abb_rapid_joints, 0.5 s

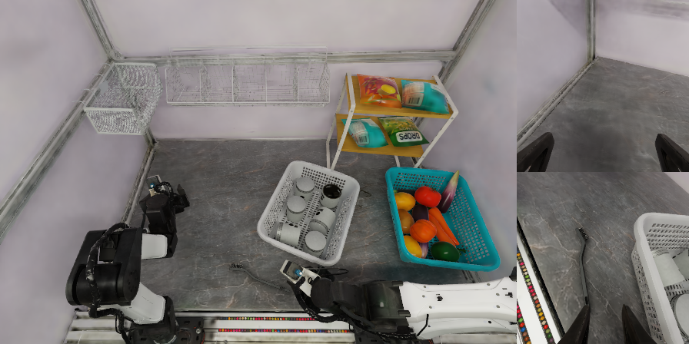R joints 84 54 27 -16 28 7, 107 -43 128, 54 59 -60, 82 -52 22, 32. L joints 4 89 22 50 -15 -7, 391 371 117, 91 31 -28, 33 -94 5, 93. Camera -120 39 852, 63 2 -78, 1 -100 -2
T_ROB_R: MoveAbsJ [83.9,54.1,26.5,-15.8,28.4,7.1], vmax, fine, tool0;
T_ROB_R: g_MoveTo 32.2;
T_ROB_L: MoveAbsJ [3.8,88.5,22.1,50.2,-15.2,-6.9], vmax, fine, tool0;
T_ROB_L: g_MoveTo 92.6;

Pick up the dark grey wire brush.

T_ROB_R: MoveAbsJ [76.0,65.8,24.3,-2.1,12.0,-2.1], vmax, fine, tool0;
T_ROB_R: g_MoveTo 31.2;
